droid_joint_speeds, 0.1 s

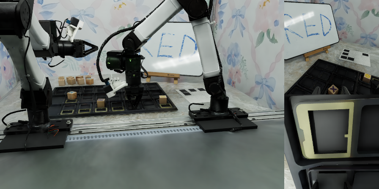R joints 65 106 65 -49 1 -24, 137 -17 21, 0 -1 -100, 100 -2 0, 30. L joints -4 62 23 31 62 5, 261 130 231, 38 -92 -6, -92 -38 5, 27. Camera -756 90 373, 93 -15 -32, -16 -99 0

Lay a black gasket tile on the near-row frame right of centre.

[-0.01, 0.02, 0.02, 0.00, 0.00, -0.01, 0.75, 0.00, 0.00, -0.01, 0.00, 0.00, 0.00, 0.71]
